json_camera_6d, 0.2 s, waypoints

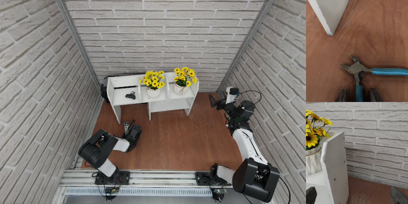R 392 -46 753, -30 -72 62, 95 -22 20, 94. L -184 232 944, -30 -15 94, 93 -26 25, 32. Camera 885, 0 -64 -76
{"right": {"position": [0.392, -0.046, 0.753], "rotation": [0.008, -0.656, -0.755, 0.953, -0.223, 0.204], "gripper": 0.094}, "left": {"position": [-0.184, 0.232, 0.944], "rotation": [-0.210, -0.952, -0.222, 0.931, -0.264, 0.253], "gripper": 0.032}}

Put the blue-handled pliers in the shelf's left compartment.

{"right": {"position": [0.392, -0.046, 0.753], "rotation": [0.009, -0.657, -0.754, 0.953, -0.223, 0.205], "gripper": 0.094}, "left": {"position": [-0.181, 0.230, 0.945], "rotation": [-0.211, -0.953, -0.216, 0.935, -0.261, 0.240], "gripper": 0.032}}
